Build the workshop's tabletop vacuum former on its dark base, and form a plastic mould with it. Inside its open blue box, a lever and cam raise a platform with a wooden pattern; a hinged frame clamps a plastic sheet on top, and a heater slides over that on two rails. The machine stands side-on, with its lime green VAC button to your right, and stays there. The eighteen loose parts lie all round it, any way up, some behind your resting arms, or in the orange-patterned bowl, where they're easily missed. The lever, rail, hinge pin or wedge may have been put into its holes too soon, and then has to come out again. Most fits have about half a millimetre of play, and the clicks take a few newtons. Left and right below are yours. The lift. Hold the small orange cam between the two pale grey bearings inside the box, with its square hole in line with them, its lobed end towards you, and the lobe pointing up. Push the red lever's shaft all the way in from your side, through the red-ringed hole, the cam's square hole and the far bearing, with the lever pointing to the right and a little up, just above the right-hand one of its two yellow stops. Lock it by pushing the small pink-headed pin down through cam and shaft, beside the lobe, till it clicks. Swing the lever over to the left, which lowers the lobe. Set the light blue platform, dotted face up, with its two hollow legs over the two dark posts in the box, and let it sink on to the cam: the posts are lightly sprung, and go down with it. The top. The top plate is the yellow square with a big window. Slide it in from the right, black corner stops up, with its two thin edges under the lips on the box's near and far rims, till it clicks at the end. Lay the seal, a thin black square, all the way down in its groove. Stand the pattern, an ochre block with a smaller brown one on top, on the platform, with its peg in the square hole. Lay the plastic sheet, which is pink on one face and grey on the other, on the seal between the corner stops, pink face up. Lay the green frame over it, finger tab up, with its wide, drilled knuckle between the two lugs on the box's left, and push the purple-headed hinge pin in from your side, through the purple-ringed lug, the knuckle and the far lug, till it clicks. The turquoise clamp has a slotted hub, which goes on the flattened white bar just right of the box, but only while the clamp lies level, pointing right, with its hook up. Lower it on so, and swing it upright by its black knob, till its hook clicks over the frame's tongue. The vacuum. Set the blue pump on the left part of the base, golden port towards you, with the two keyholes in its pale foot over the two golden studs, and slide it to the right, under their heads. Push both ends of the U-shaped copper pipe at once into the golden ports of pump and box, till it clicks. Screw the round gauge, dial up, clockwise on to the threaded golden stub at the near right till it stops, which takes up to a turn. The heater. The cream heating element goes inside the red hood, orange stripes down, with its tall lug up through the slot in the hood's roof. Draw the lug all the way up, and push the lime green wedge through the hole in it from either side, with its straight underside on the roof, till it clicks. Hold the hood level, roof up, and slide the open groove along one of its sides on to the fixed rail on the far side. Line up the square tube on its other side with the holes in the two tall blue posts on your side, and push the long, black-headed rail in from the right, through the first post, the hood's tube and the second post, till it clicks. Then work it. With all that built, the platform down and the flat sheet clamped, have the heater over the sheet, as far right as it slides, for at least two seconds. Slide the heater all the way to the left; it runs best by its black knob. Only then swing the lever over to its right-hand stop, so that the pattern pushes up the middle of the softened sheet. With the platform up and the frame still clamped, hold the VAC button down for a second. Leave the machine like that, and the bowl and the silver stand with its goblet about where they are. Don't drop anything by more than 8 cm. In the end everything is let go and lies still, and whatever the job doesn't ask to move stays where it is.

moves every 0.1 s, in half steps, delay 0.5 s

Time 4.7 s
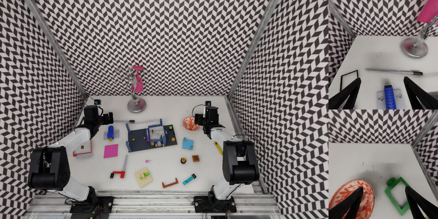C551 R566692396516564575599489488091 L407684392490561578599507507090

R502474391434496509500 L500488396433506492500
R498484400444496508500 L502494408443504493500
R496476393444496508500 L503484398444504491500
R495466384442498510500 L505474387440504490500
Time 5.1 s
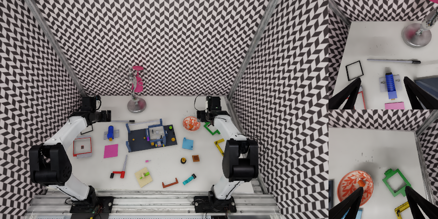C551 R567688392514582555599487493091 L406681388492580559600508504090

R495458391448498510500 L504464389444504491500
R494458399452498509500 L504464396450504491500
R494480420463498509500 L506484415460504493500
R494496443472498507500 L504498438468502493500
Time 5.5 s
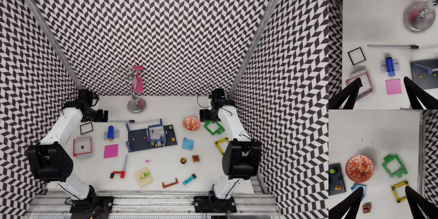C551 R568682381512593534599489496091 L406677378494592538600506501090

R496506463480498504500 L503506461479502495500
R497504478486498504500 L502504475484502497500
R499504485490498503500 L501500484491502497500
R498502489492498504500 L503498486492502497500
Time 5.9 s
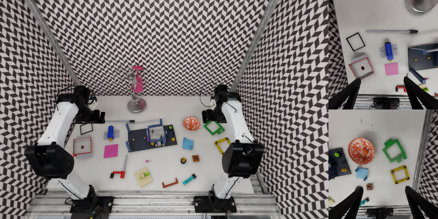C551 R568674369509598516600491498091 L406670368497598520600503499090

R499498491 L501498490494500498500
R499498496 L500500494
L501500496
hold
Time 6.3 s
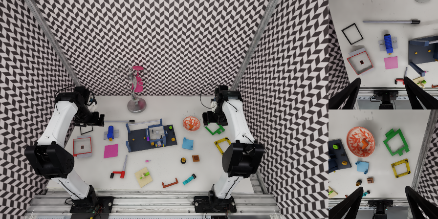C551 R567675364507599509600493499091 L406671363498599512600502499090

hold
hold
hold
L506518515502498501478
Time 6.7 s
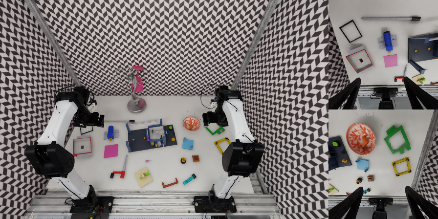C551 R567675363506600506600494500091 L407670362499600509600501498090

L509536529506494502478
L514558545509490503468
L516574558512484502479
L515564556514486503489
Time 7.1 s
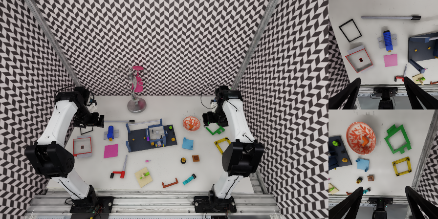C551 R567675362506600506600494500091 L407670362499600509600501498090

L515564560518484504500
L515564562520482505500
L517566561520482505500
L515566556520482505500
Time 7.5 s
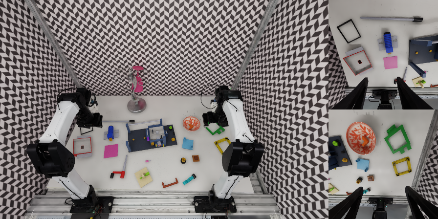C551 R567675362506600506600494500091 L407675364499600509600501501055

L511556548520484505500
L509544541518486504500
L506536538515488505500
L505528529513490505500
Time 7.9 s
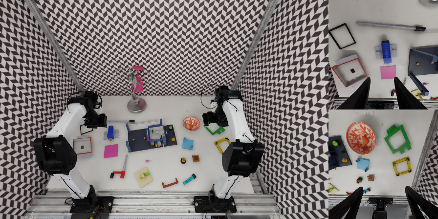C551 R567675362506600506600494500091 L410685371499599514600500507050

L501528522509492505500
L497526514507494504500
L495528513504494506500
L497530509502496505500
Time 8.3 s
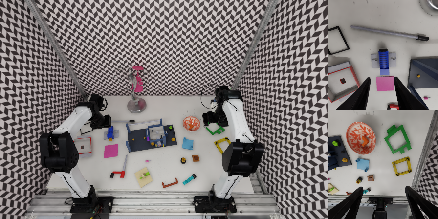C551 R567675362506600506600494500091 L412693376498598520599499513050

L495530509502496505500
L496528507502496505500
L494522504502496505500
L494516504502496505500
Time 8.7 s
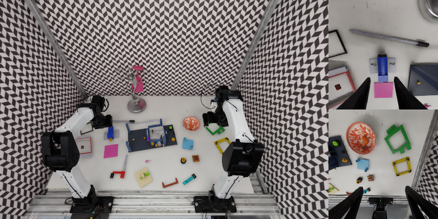C551 R567675362506600506600494500091 L413696379498597523599499515050

L495514502502496505500
L495514502501496504500
L496514501501496504500
L496512501501496504500
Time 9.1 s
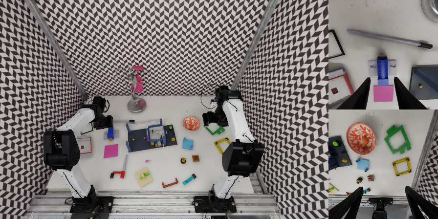C551 R567675363506600506600494500091 L413699380498597523599499516050

L496510501
L497506501
hold
hold
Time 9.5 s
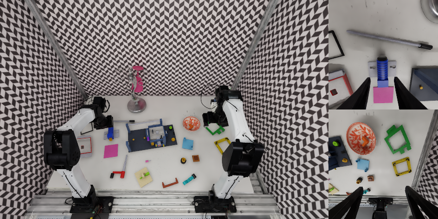C551 R567675363506600506600494500091 L413699380497597524599499516050

hold
hold
hold
hold
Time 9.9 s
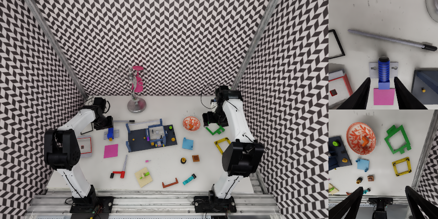C551 R567675363506600506600494500091 L412701380495597524598500518050

hold
L504502499500502500500
L510502501499504502500
L512504502
L509506505
L499514508
L492522510
L492530512
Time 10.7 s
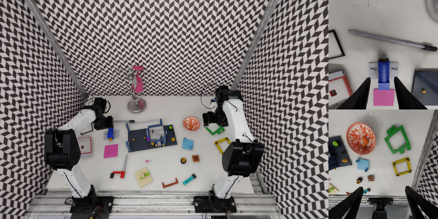C551 R567675363506600506600494500091 L412701380495597524598501517050

L492532512
L492520512
L494514513
L493512514
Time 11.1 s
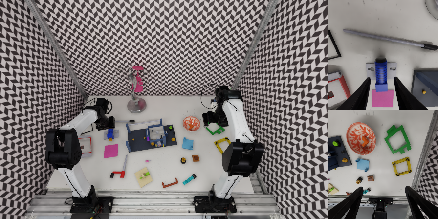C551 R567675363506600506600494500091 L414703381495597524599501516050

L492514512
L493514508
L494512506
L493510508
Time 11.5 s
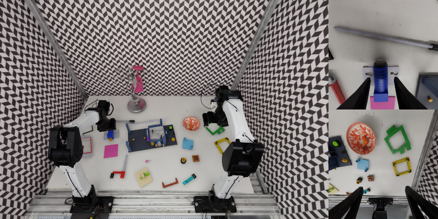C551 R567675363506600506600494500091 L414708381495597523599501516050

L490512509
L491512508
L494508506
L494504504
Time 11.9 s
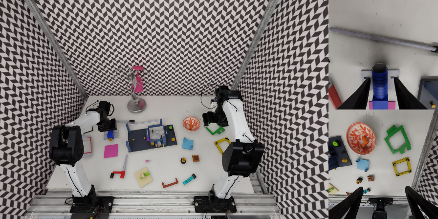C551 R567675363506600506600494500091 L414710382495597523599501516050

L494500504
L492498504
L493500502
L493500502
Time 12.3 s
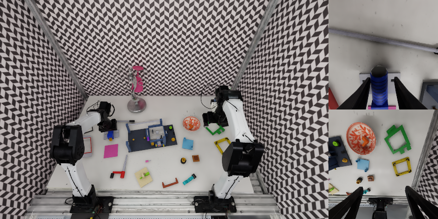C551 R567675363506600506600494500091 L414712383495597524599501516050

L493500502
L494500500
L494500500
hold
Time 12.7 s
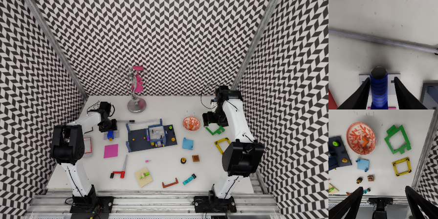C551 R567675363506600506600494500091 L414713384495597524599501516049

hold
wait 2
L500500500500500500493
L500500500500500500493
L500500500500500500495
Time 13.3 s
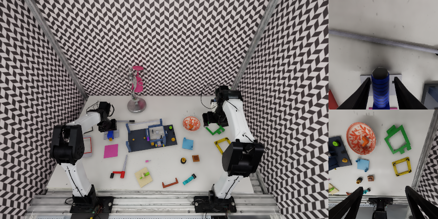C551 R567675363506600506600494500091 L413713384495597524599501516049

hold
hold
hold
L500500500500500500494
L500500500501500498494
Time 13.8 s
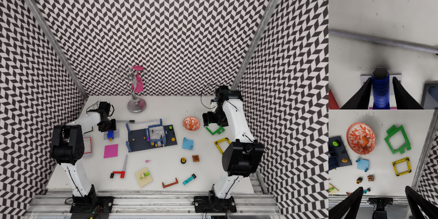C551 R567675363506600506600494500091 L413713384495597524599501515043

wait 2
L504498501
L504498501
L504498501501500498494
L504498501500500500494
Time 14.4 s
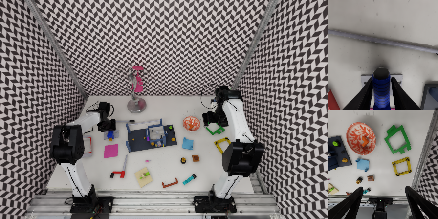C551 R567675363506600506600494500091 L413713384495597524599502516037

hold
hold
hold
hold
L502498501500500500488
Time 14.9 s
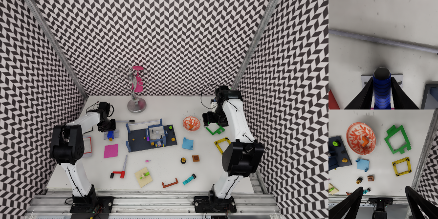C551 R567675363506600506600494500091 L413713384495597524599502516035

L500498500500500500488
L500498500500500500489
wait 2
L500480500
L500462500
L499446502
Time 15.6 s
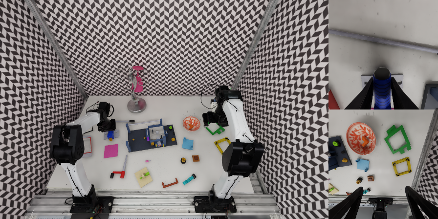C551 R567675363506600506600494500091 L413713384495597524599502516034

L501432504
L501442504
L500456500
L498464499
L499464502507500498490
L500464506509500499490
L502464507511500499490
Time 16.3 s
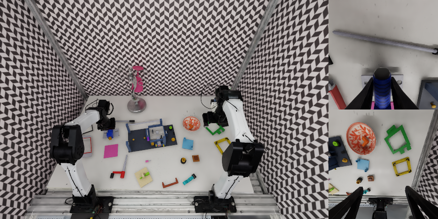C551 R567675363506600506600494500091 L413709384495597522599502516034

L501466509509500499490
L500478506506500500490
L499492504
hold
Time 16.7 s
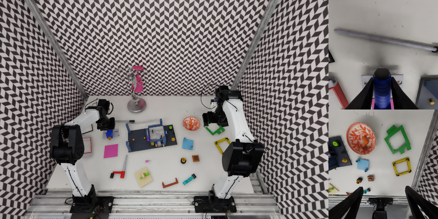C551 R567675363506600506600494500091 L413708383494598520599502516034

hold
L500504500
hold
hold
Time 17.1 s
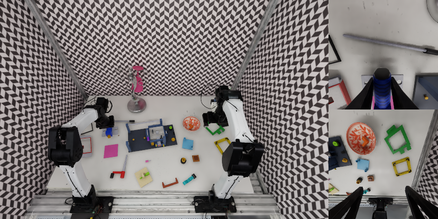C551 R567675363506600506600494500091 L413704384495597525599502516034

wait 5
L512482485
L525460470
L536428445
L548398428
L565392421501498498490
L574404420496496501490
L582440446491496501490
L582466469490494503490
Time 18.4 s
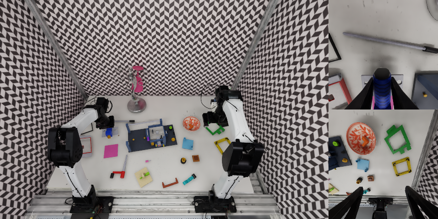C551 R567675363506600506600494500091 L414702382495597524599501515034

L575484485492492504490
L547500493492490506490
L547518497492490506490
L554524502494490506490
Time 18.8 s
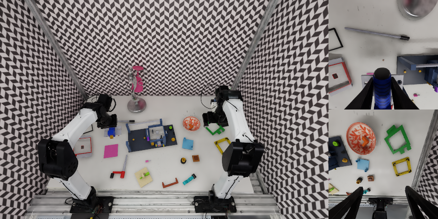C551 R567675363506600506600494500091 L426684372498596527599499512034

L574524506496492505490
L559520507498494506490
L547538505498492506490
L536556506500492506490
